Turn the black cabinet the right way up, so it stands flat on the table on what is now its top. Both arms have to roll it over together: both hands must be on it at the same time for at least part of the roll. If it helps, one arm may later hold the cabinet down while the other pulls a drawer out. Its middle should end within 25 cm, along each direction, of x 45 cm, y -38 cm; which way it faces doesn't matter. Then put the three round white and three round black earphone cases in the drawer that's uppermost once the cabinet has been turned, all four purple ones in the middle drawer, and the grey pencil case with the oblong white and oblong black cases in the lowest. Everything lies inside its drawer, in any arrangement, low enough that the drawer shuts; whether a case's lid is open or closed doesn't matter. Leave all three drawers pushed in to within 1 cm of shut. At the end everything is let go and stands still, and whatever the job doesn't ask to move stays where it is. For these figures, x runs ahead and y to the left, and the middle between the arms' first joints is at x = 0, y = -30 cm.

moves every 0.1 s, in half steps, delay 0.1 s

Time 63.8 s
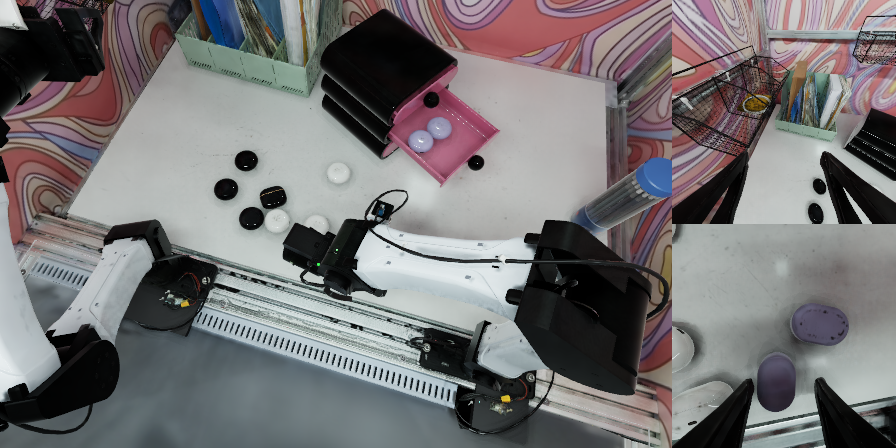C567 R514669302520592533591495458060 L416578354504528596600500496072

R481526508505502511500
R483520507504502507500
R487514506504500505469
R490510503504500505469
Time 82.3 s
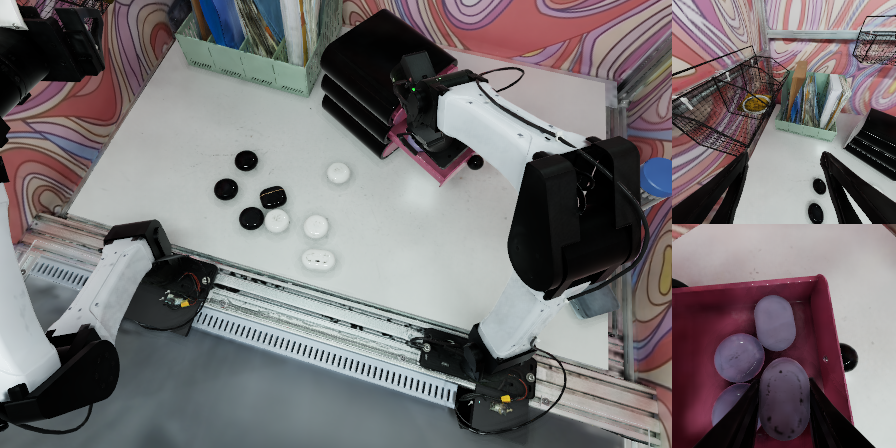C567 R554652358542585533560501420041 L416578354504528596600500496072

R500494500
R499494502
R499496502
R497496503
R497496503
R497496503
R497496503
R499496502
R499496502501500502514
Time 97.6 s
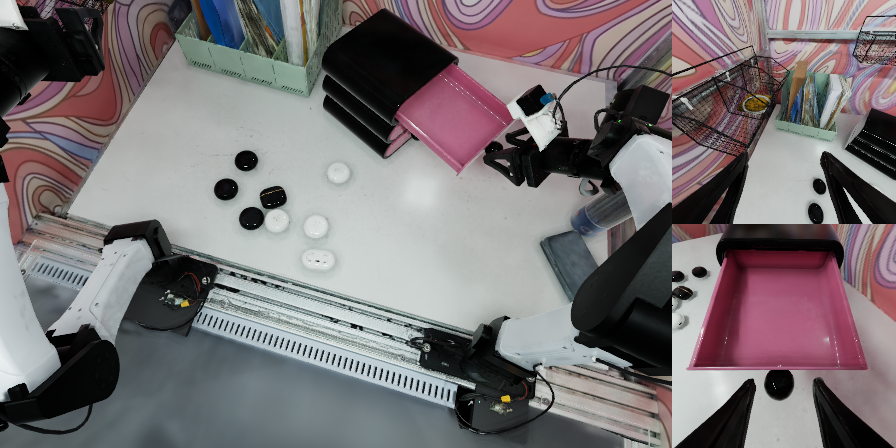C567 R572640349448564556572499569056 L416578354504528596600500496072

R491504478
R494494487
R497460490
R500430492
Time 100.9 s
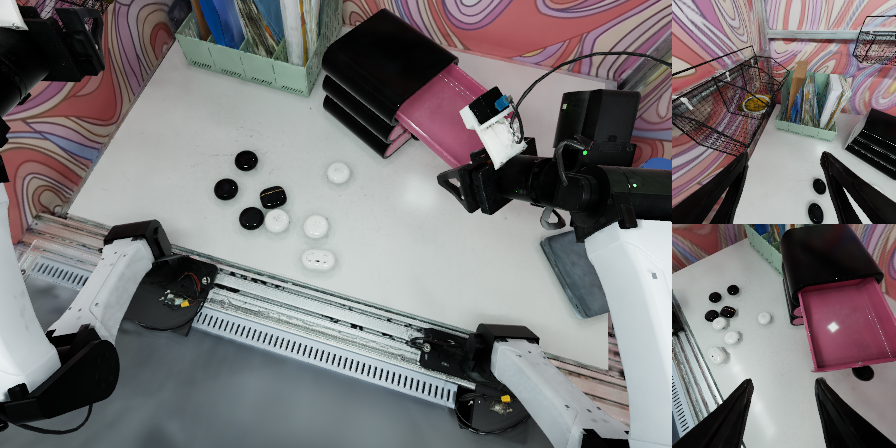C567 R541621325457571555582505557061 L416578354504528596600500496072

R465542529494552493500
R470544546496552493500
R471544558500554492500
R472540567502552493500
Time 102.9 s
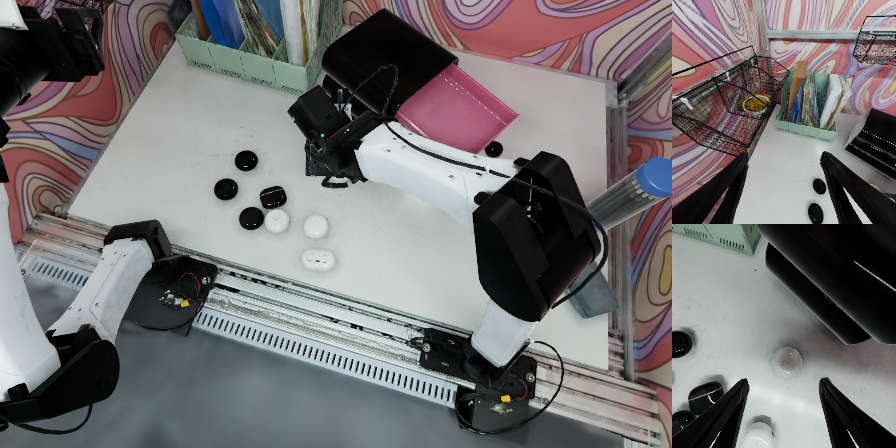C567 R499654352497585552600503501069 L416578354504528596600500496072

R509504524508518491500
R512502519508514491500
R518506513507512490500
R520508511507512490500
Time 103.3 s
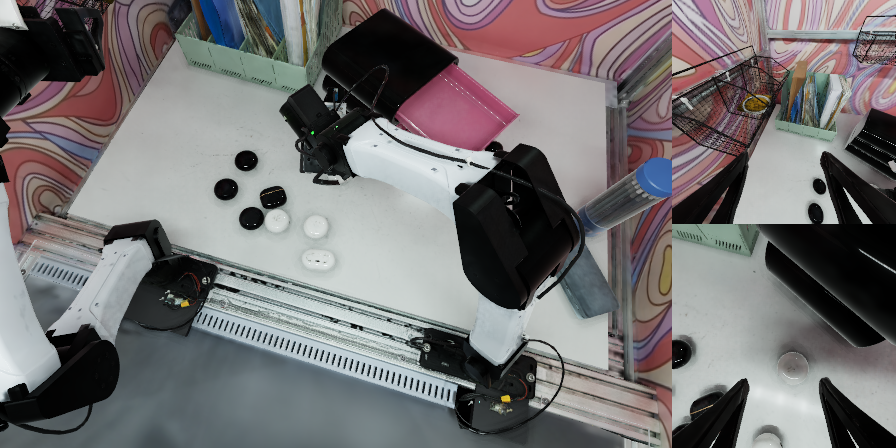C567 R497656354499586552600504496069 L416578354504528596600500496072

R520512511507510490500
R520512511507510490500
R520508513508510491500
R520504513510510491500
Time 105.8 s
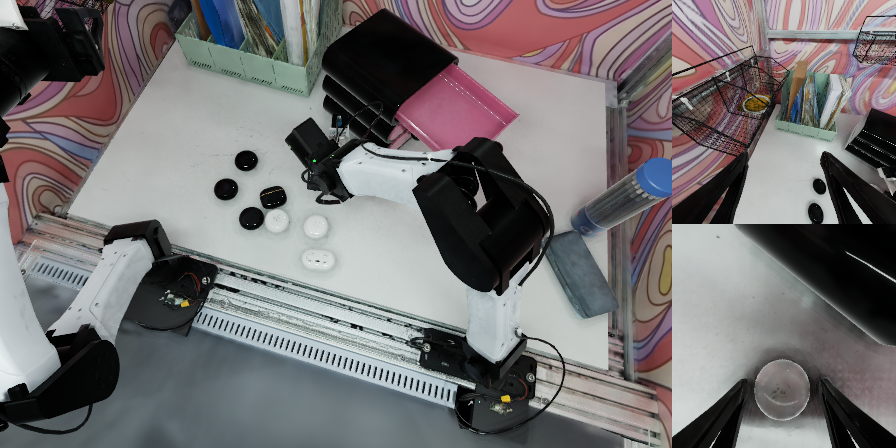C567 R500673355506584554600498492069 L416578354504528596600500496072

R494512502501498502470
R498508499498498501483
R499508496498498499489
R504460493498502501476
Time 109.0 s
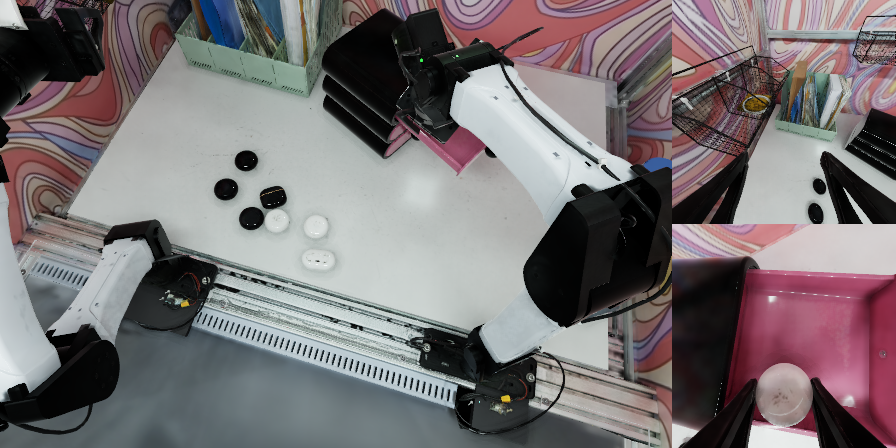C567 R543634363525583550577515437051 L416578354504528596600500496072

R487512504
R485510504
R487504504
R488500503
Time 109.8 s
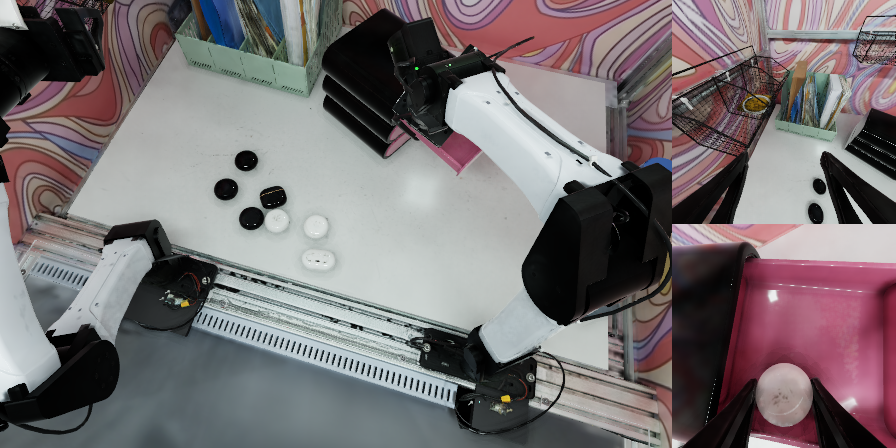C567 R542637364524582551577516438051 L416578354504528596600500496072

R492496500
R494496500
R496496501
R498496501
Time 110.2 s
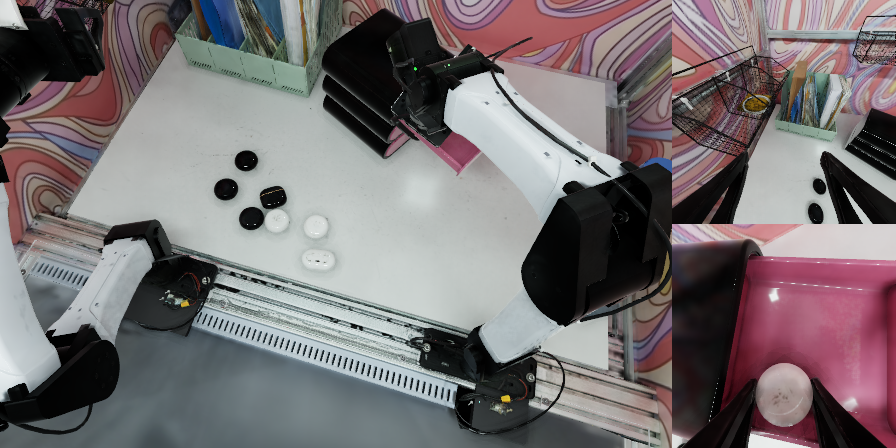C567 R541637364523583551577516439051 L416578354504528596600500496072

R500496500
R501496502
R501496502
R501496502
R501496502
R501496502
R501496502
R501496502
R500496500500500500514
R501496502500500500509
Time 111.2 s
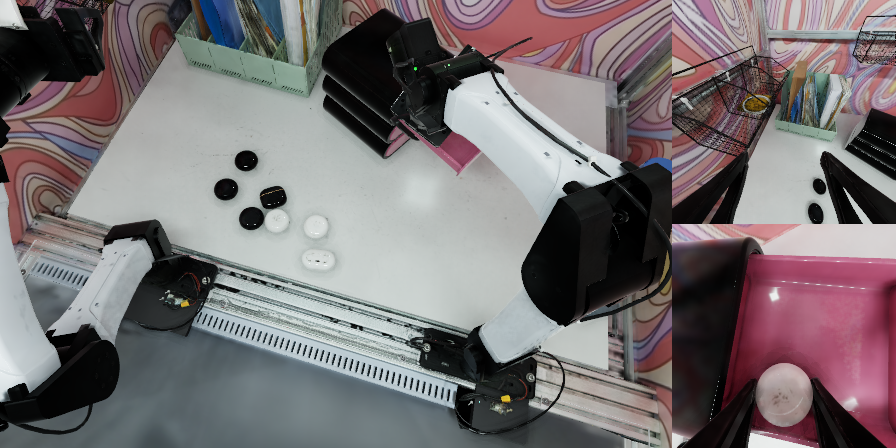C567 R541638364523583551577517439051 L416578354504528596600500496072

R500496500500500500507
R500496500
hold
hold
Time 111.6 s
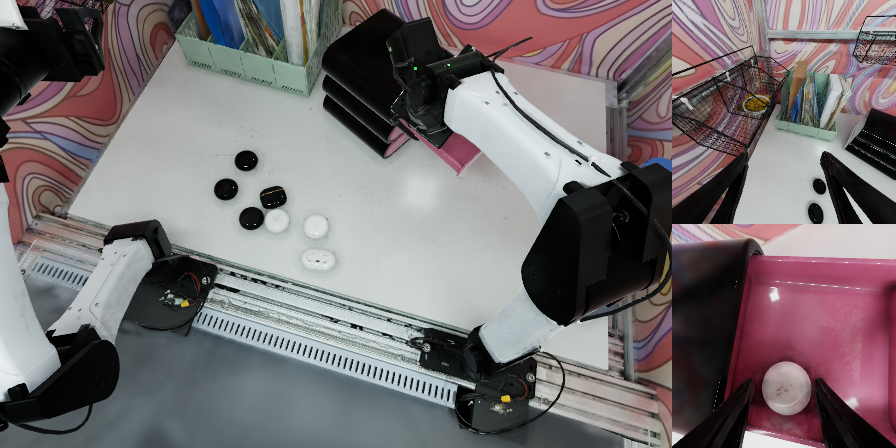C567 R541637364523583552577517439059 L416578354504528596600500496072

hold
R507486496
R511470495
R517450493
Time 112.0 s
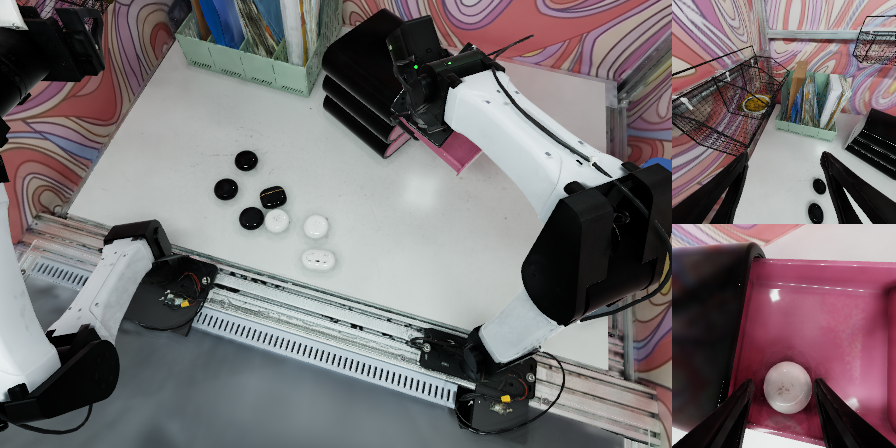C567 R541636364523582552577517439059 L416578354504528596600500496072

R520438490
R497444470497494497500
R471452450496488495500
R469468451496488495500
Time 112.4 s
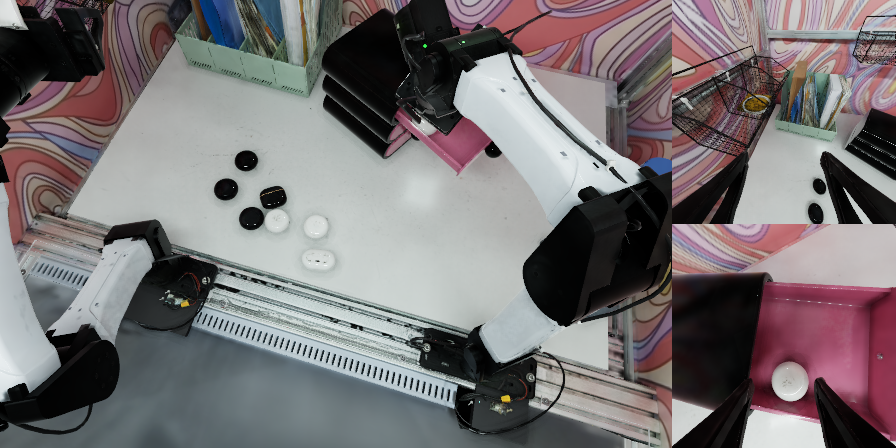C567 R541628364522582553578518440059 L416578354504528596600500496072

R458492448496486495500
R458512450498486492500
R451528446497486490500
R462528455500490492500
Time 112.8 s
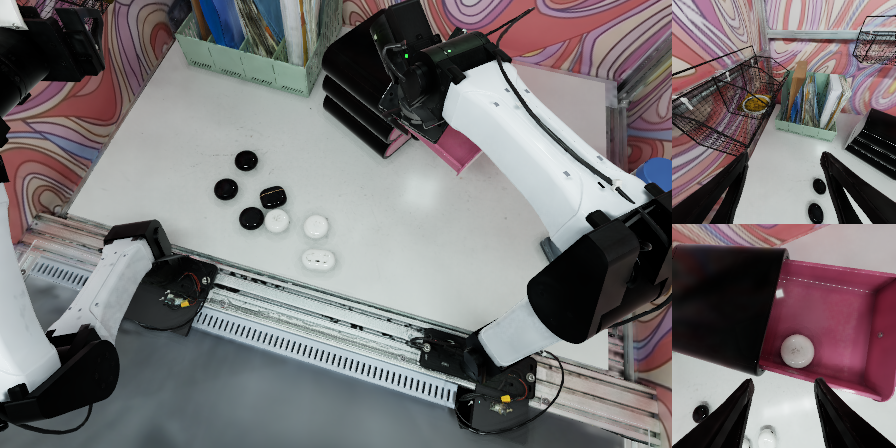C567 R532627356518583553584515448059 L416578354504528596600500496072

R462528461502490493500
R462526461505490494500
R454528455505488494500
R461520466505490496500
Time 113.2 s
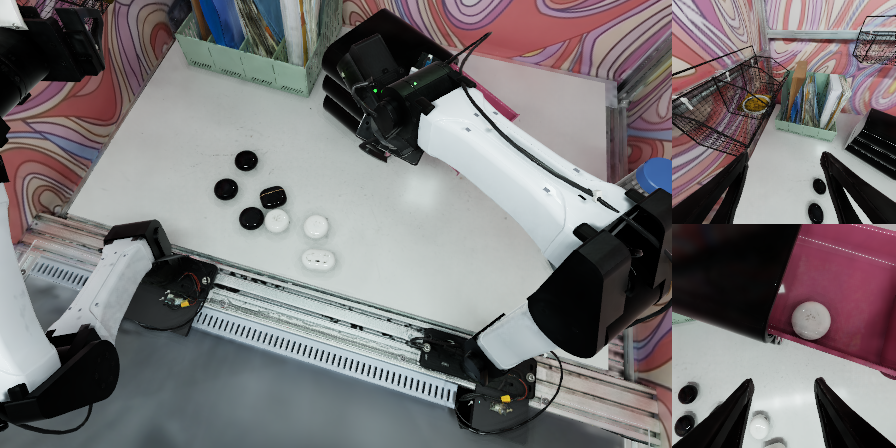C567 R522633348515584552590510458059 L416578354504528596600500496072

R461522466505492496506
R460526464505492494506
R452534458504488493500
R463530465503490495500
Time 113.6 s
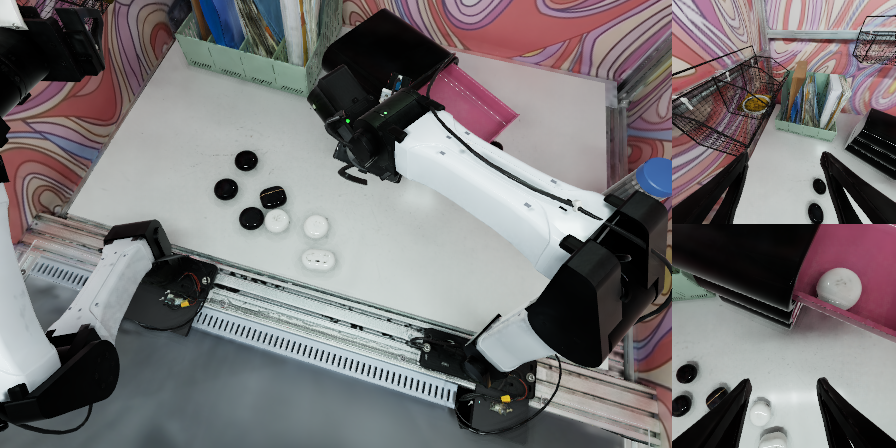C567 R514637343513584553593508465065 L416578354504528596600500496072

R463534467502492493500
R461540466502490493500
R452550458502488491500
R462550463499490490500
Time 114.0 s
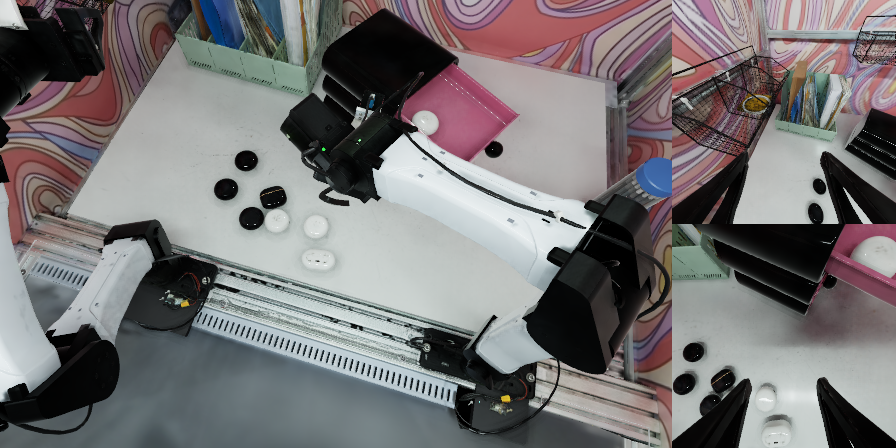C567 R506639337508583555596508474065 L416578354504528596600500496072

R463552467499492490506
R463552467499492490506
R460554464501490489500
R465552466499490490500
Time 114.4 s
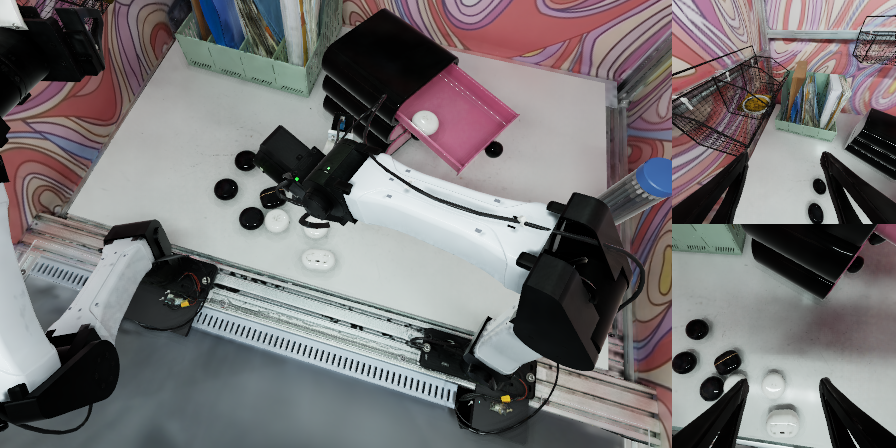C567 R497645331505583555598506482070 L416578354504528596600500496072

R478550473499492490500
R487546483502496491500
R491544484502496491500
R496542487502498491500
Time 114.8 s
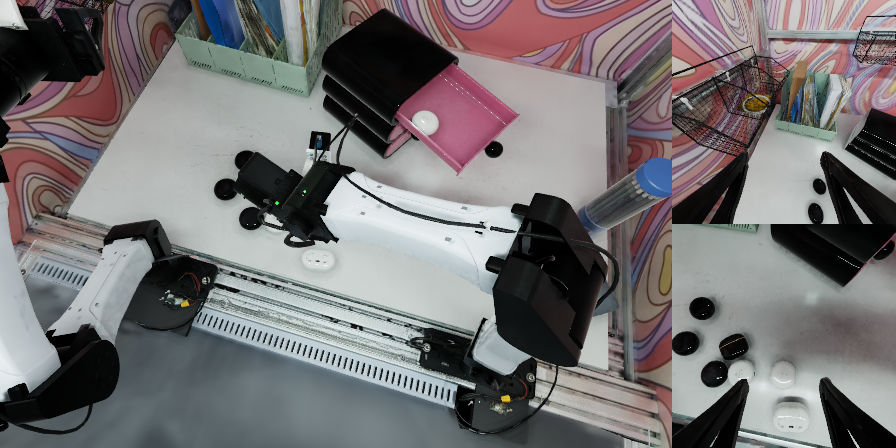C567 R490650326503584554599504490070 L416578354504528596600500496072

R497538488502498491500
R502534491502500491500
R507536494502500491500
R511538495502502491500
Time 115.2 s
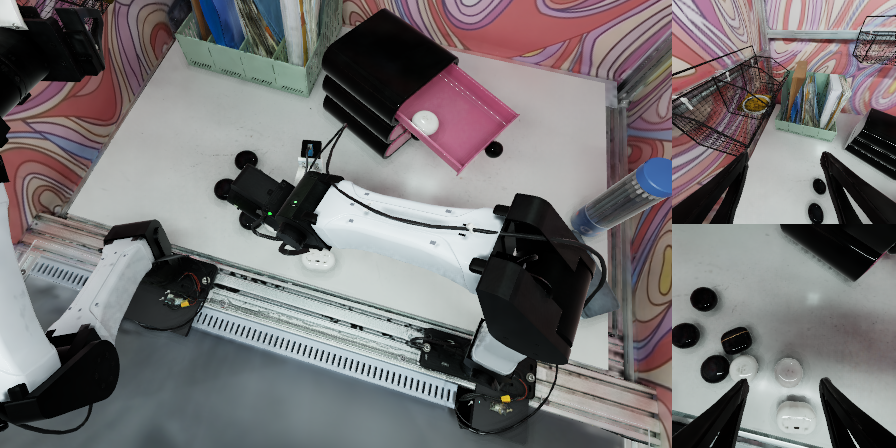C567 R488652325502584555600503492070 L416578354504528596600500496072

R513540496502502491500
R514538498502502491500
R514532498502502491500
R514526498502502491500
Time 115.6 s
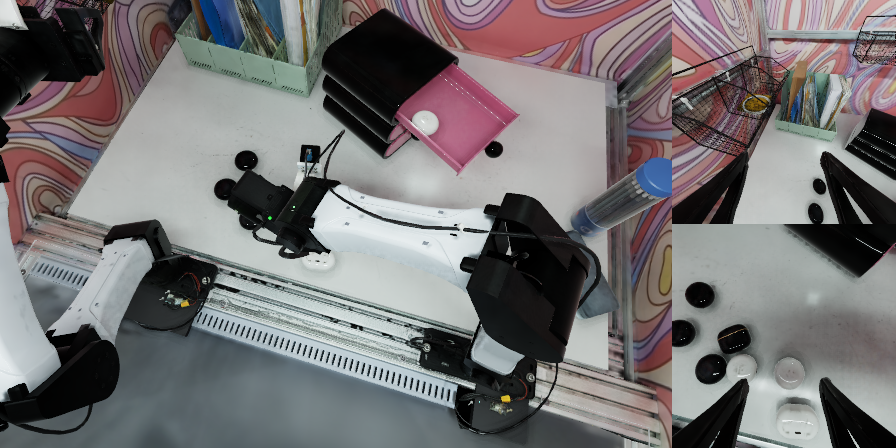C567 R487655324502584555600503492070 L416578354504528596600500496072

R514524498502502491500
R516524497500502492500
R515524496500502492500
R513520496500502492500
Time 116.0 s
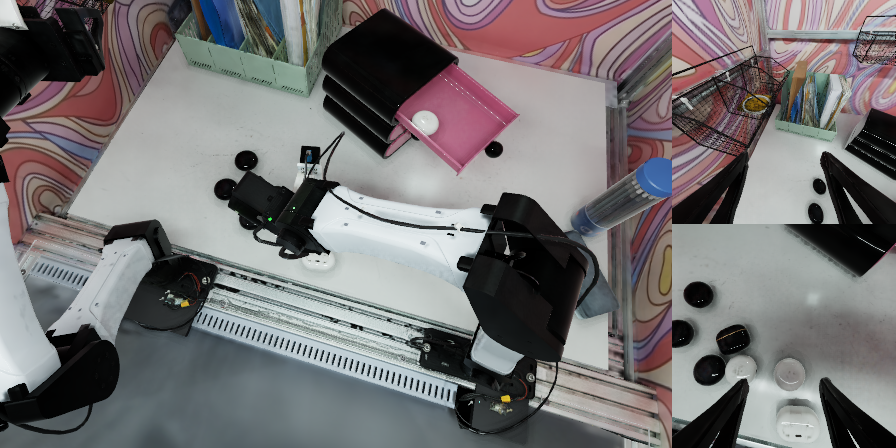C567 R488656324502584555600502492070 L416578354504528596600500496072

R510510497
R504502499
hold
hold
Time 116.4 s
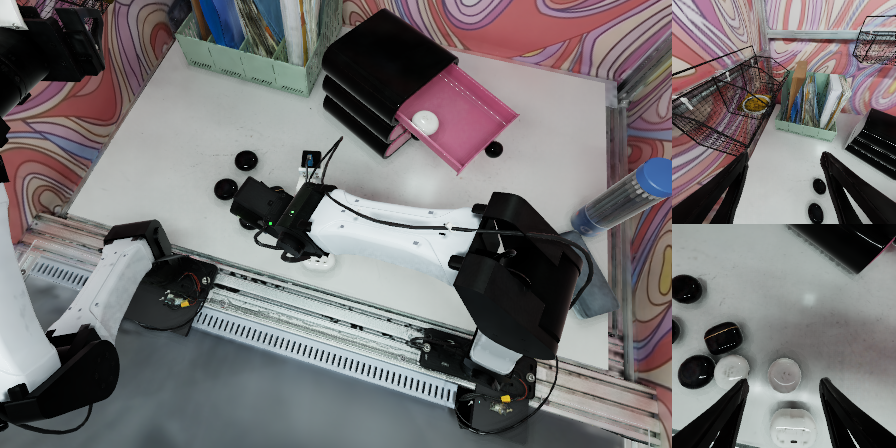C567 R489658324505584555600499492070 L416578354504528596600500496072

hold
R499526496
R496552493
R494570493
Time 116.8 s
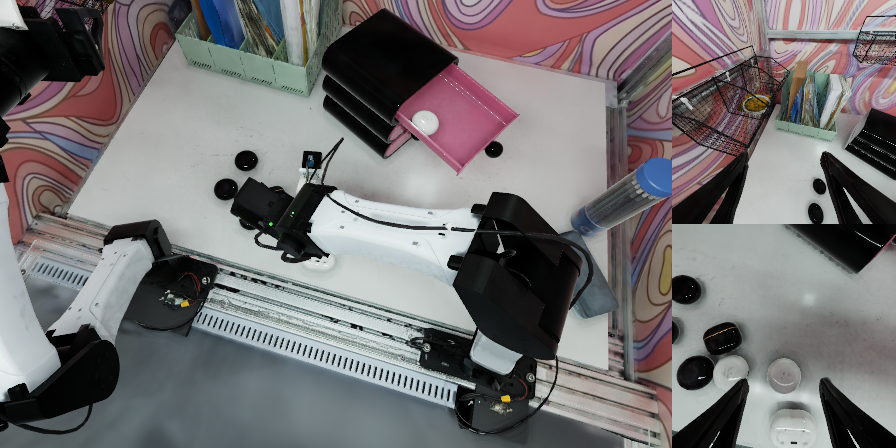C567 R489659324506583555600499491070 L416578354504528596600500496072

R491574498
R489554505502500506500
R486536508505500509500
R484520509505500509500
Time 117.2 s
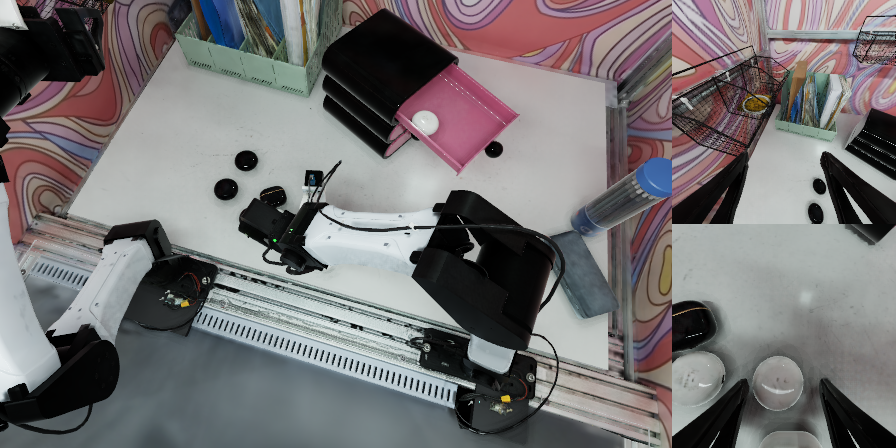C567 R490671322508584553600496492070 L416578354504528596600500496072

R486516508502500508500
R489512505502500506469
R493508504501500504469
R496508501500500500483
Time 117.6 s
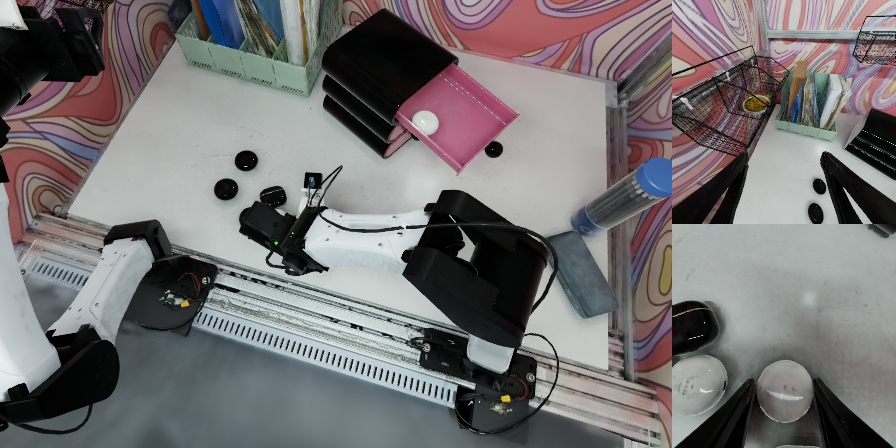C567 R489673323505583555600499492053 L416578354504528596600500496072

R498506501498500501489
R504482505498500501483
R510458507498502501483
R514434511499502502476
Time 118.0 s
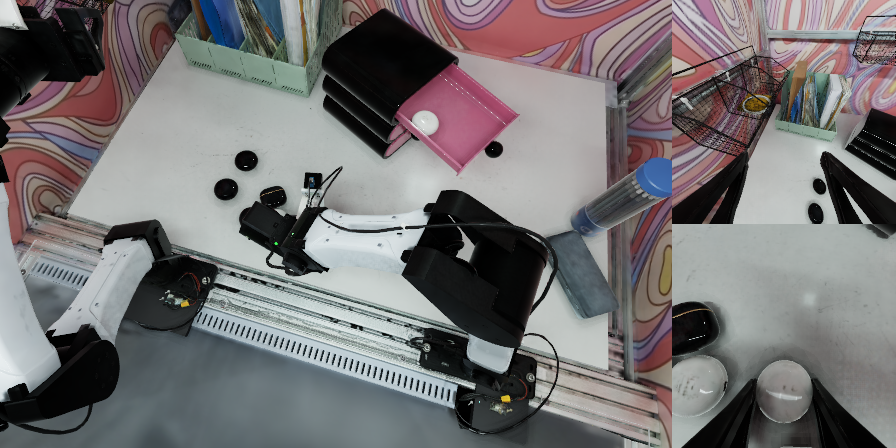C567 R489673323506583555600499491051 L416578354504528596600500496072

R515410514499504504476
R531378528503508510476
R549360538503512512490
R571356542503516510490
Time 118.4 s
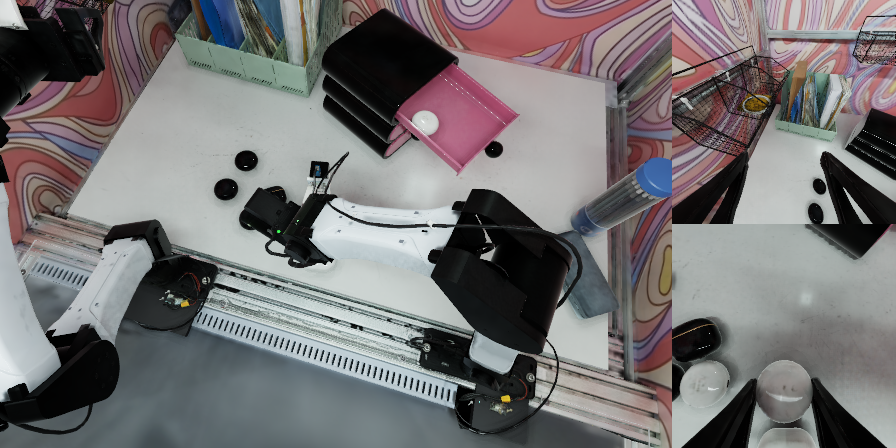C567 R493664325508583555599499488051 L416578354504528596600500496072

R581360543500516508490
R585368540500514506490
R586374537497512505490
R588376537497512505490
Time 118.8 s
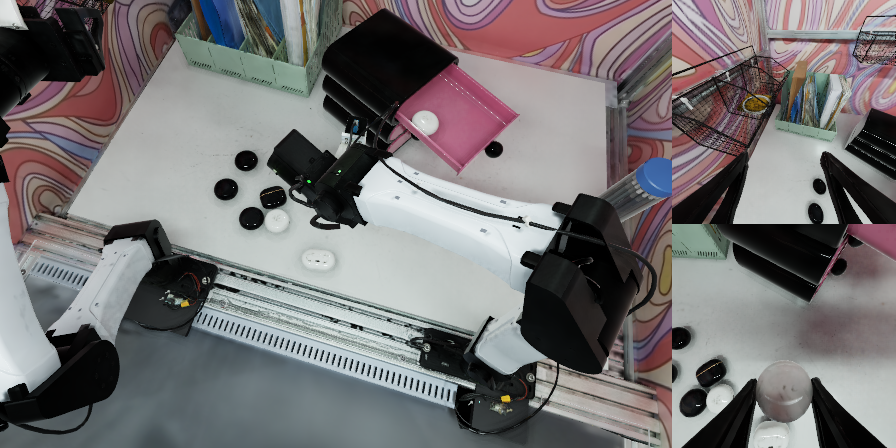C567 R506644334511582556597504475051 L416578354504528596600500496072

R588378539498510507490
R582398537500508506490
R574416533499506504490
R563428532499502504490
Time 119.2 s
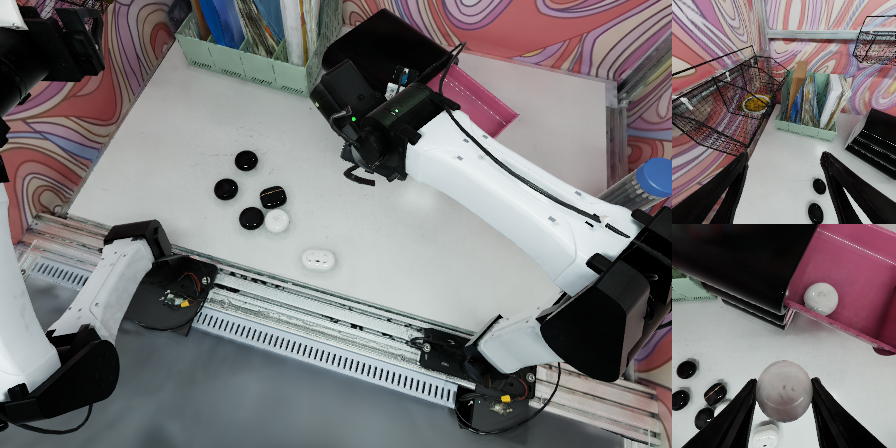C567 R520629342516582555593506464051 L416578354504528596600500496072

R542444521500498506490
R542452529500498508490
R546460537500500508490
R556456550503502510490
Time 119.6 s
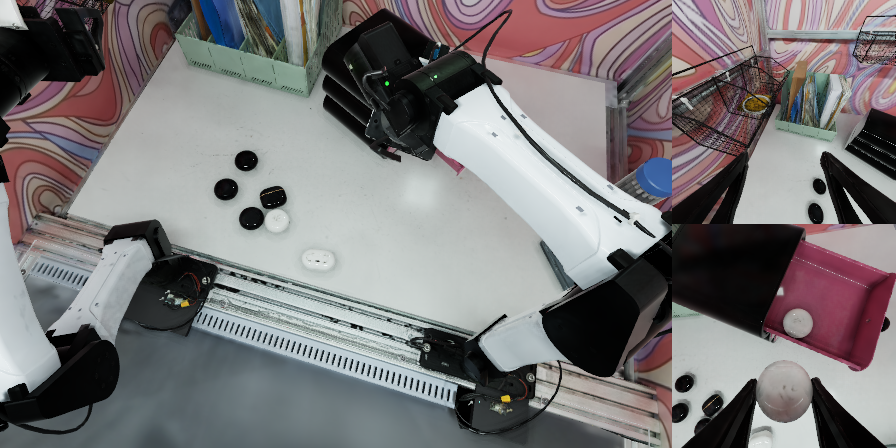C567 R529624347518583553591505460051 L416578354504528596600500496072

R540462543504500507490
R534476544502498506490
R536486552502500506490
R546486564504502507490
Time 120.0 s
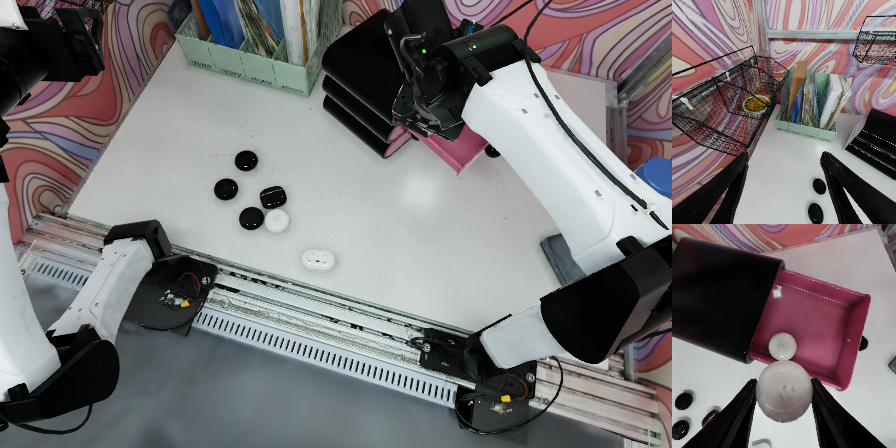C567 R538621354520583552589507455051 L416578354504528596600500496072

R538482553507502508490
R533480557509500510490
R533480563509498510490
R541482578511500509490
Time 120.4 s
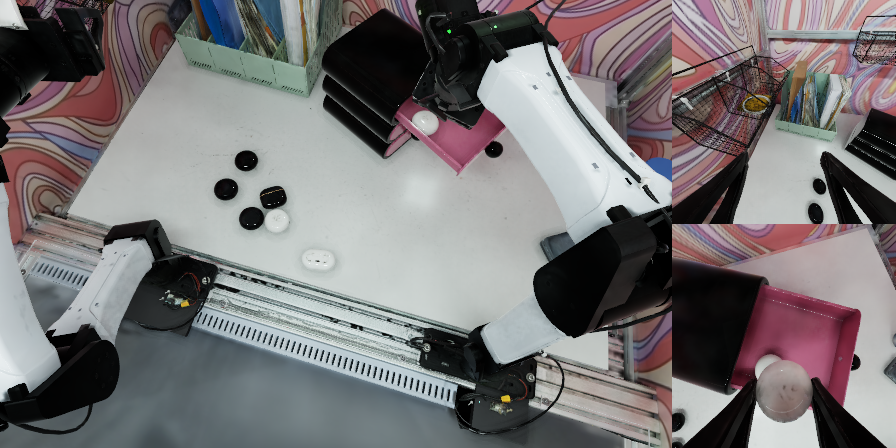C567 R547623360522584549586507450051 L416578354504528596600500496072

R535482563510500507490
R533486563510500507490
R534484565511500509490
R533484570513500509490
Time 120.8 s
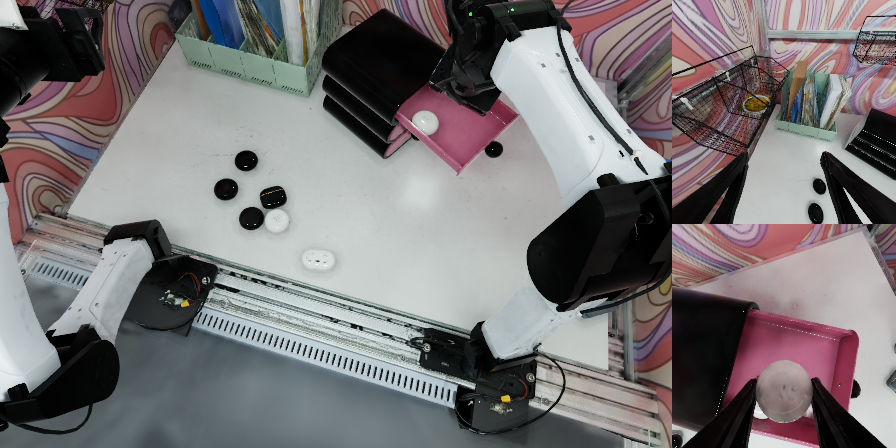C567 R555624369524585548584507446051 L416578354504528596600500496072

R536504565510500507490
R524516555510496507490
R510512547510492507490
R497514540512492505490
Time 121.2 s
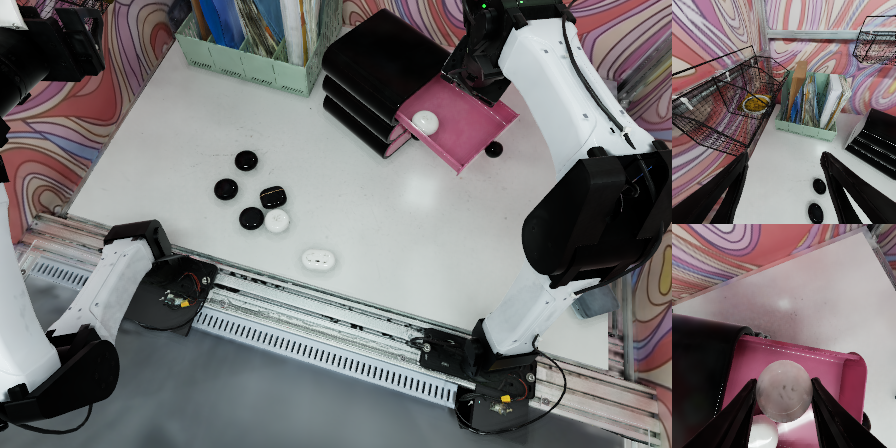C567 R561629377524585548581510443051 L416578354504528596600500496072

R491518534510492505490
R488522529507492504490
R488520529507492504490
R486514525507492504490
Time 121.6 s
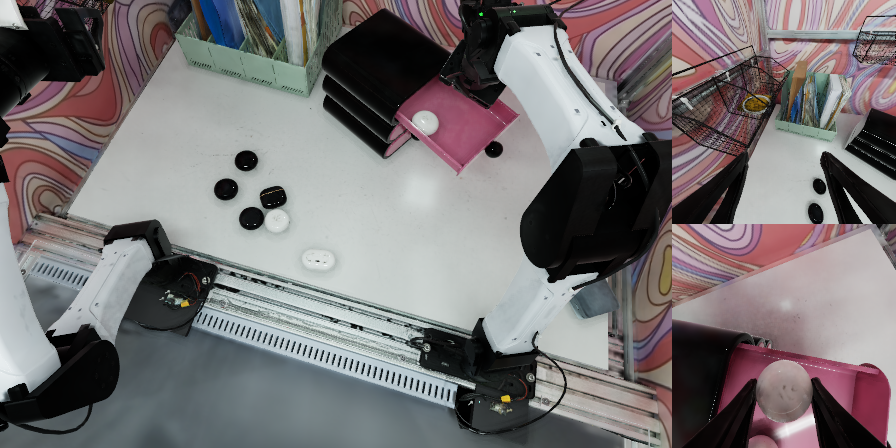C567 R561633379523584549582510443051 L416578354504528596600500496072

R490504522507494504490
R490500522507494504490
R492506521507494504490
R490510524507494504490
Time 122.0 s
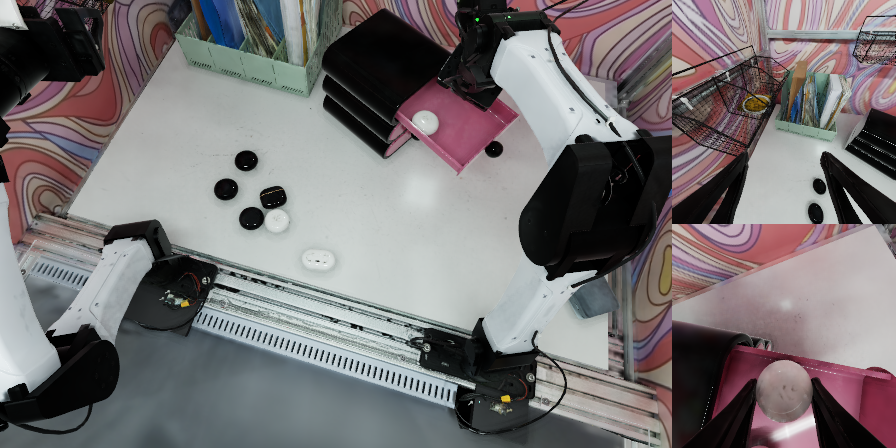C567 R561635379523584549582510443051 L416578354504528596600500496072

R490516524507494504490
R490518517505494503490
R492512517503494503490
R494500516506496505490
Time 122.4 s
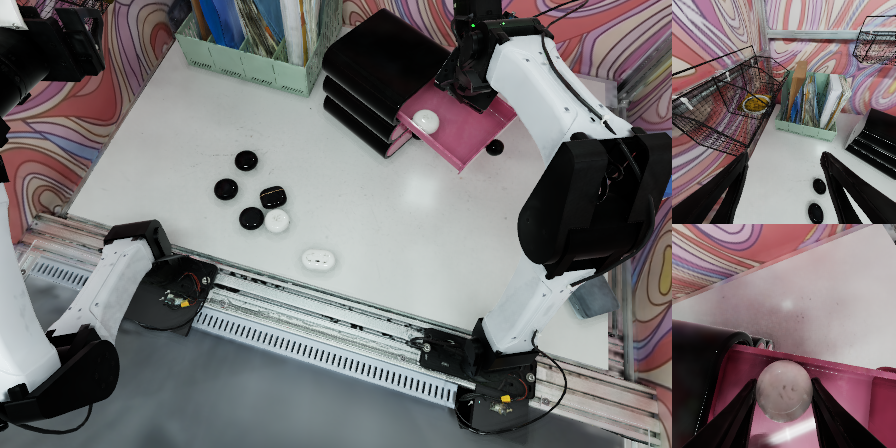C567 R561638380523584549582511444051 L416578354504528596600500496072

R495488518507496504490
R494486516509496504490
R492486517509496504490
R494486516509496504490
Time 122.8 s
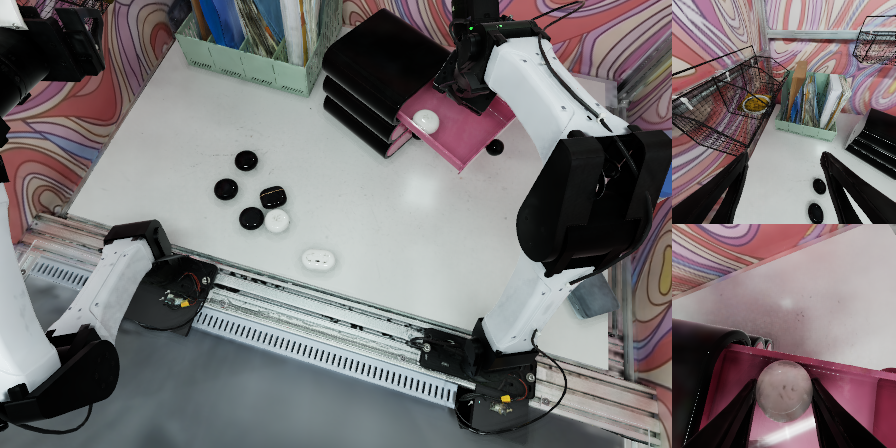C567 R560639380522584549582511444051 L416578354504528596600500496072

R496488514507496502490
R497488511504496501490
R498490507
R499490504
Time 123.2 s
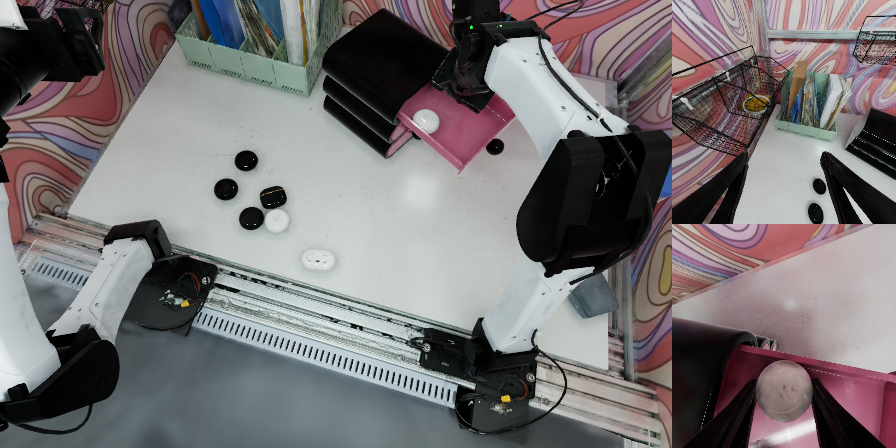C567 R559638382520584551583513446051 L416578354504528596600500496072

R501492504
R501492504
R501492504
R501492504
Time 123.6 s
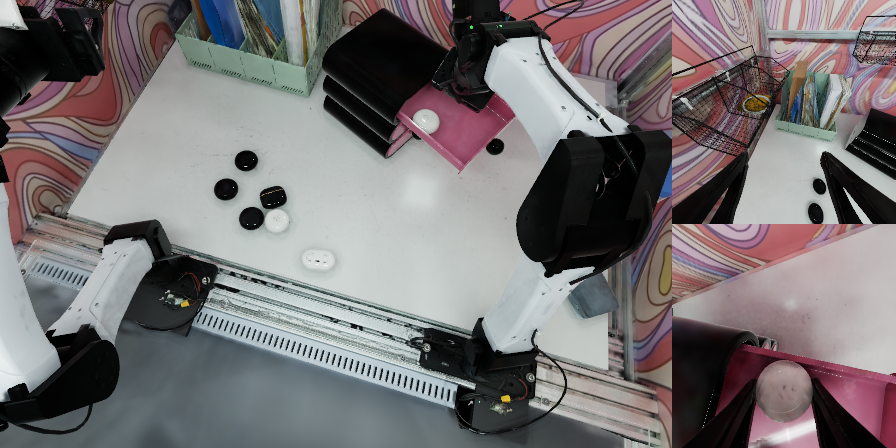C567 R559638382520584551583513446051 L416578354504528596600500496072

R501494502
hold
hold
R503502497
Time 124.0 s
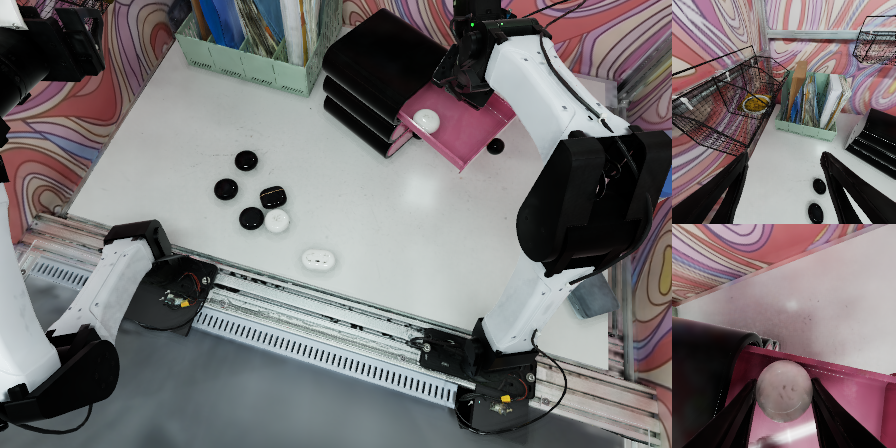C567 R559637383519583552583514447051 L416578354504528596600500496072

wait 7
R503500497500502500514
R501500498500502500509
R501500498500502500507
R499502496
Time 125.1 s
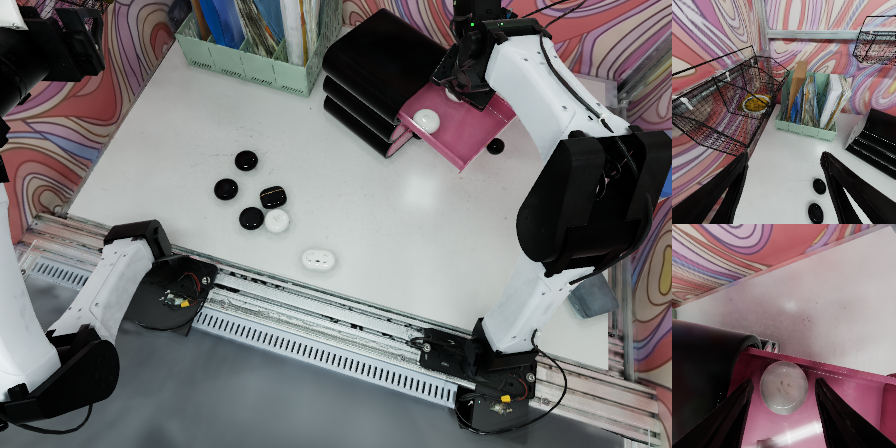C567 R559637383521583552583513446060 L416578354504528596600500496072

R497504497
R497504497
R497504497
R500488492
R502474487
R508452479
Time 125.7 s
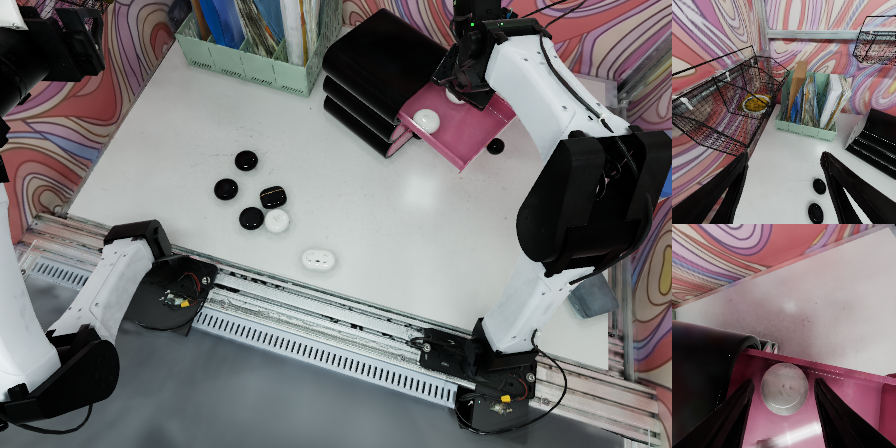C567 R560637383521583552583513446059 L416578354504528596600500496072

R512428476
R494406458502492501500
R472394439502484501500
R450420421500476500500
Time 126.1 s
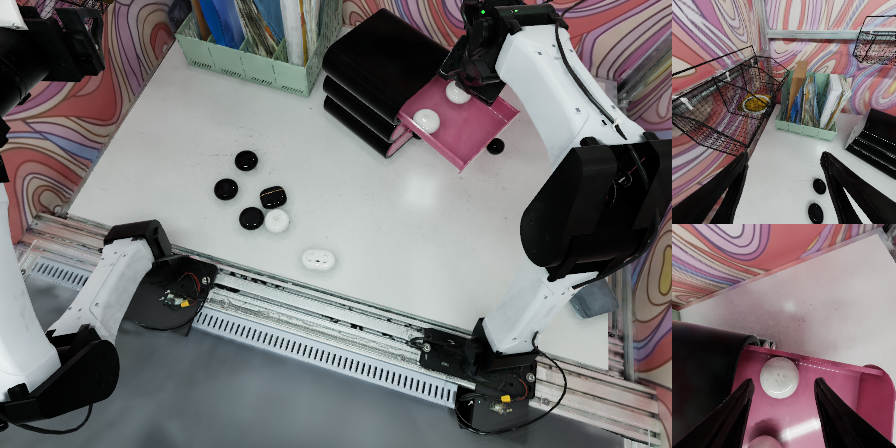C567 R561630380521583552583513445059 L416578354504528596600500496072

R438450416498470499500
R431480414493466498500
R454504436489474497500
R454510443491474496500
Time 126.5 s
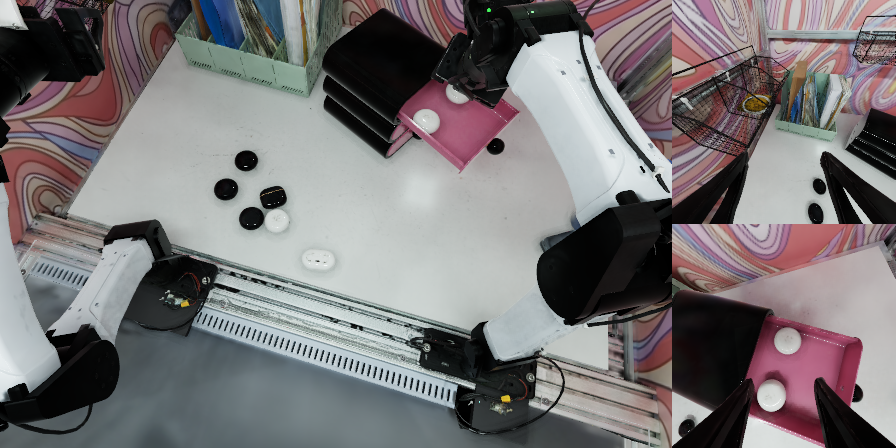C567 R553620368515581556589514456059 L416578354504528596600500496072

R447510440493472496500
R435508427494468495500
R449496446498474499500
R449498452499474498500
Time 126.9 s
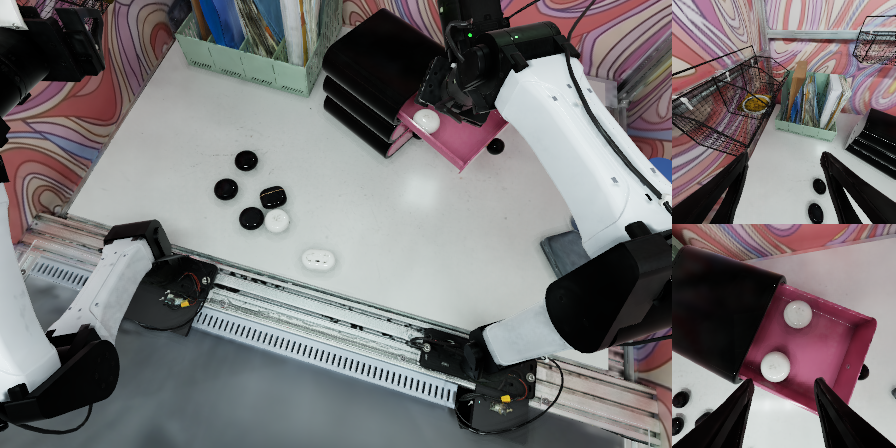C567 R543621358509583555594511469059 L416578354504528596600500496072

R441506455498474499500
R428516446497470497500
R441508461497474497500
R443506469499476498500
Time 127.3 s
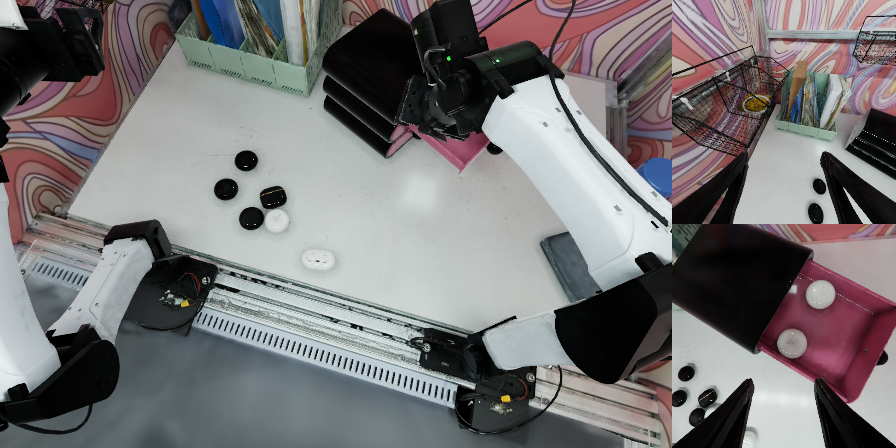C567 R535623352503584554597510479059 L416578354504528596600500496072

R438510474501476498500
R423516470501470498500
R439512476501476498500
R442512486501478498504
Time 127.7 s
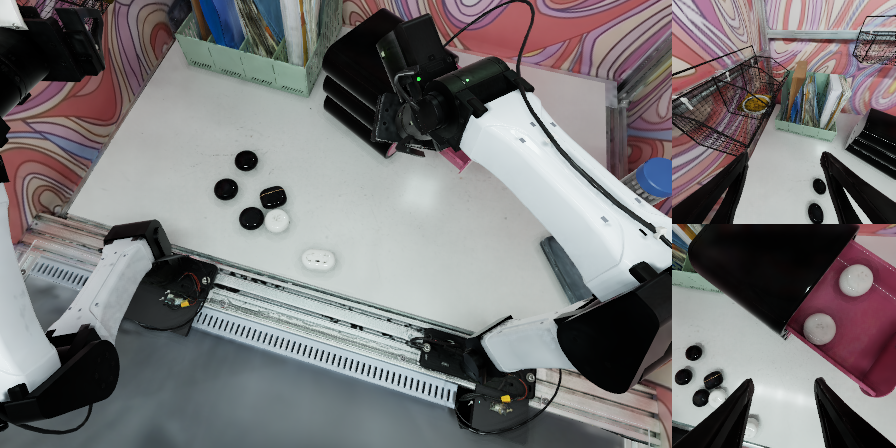C567 R524625348497584554599509491059 L416578354504528596600500496072

R435516492501476498500
R420526490501472496500
R433528492498476494500
R434534496498476494500
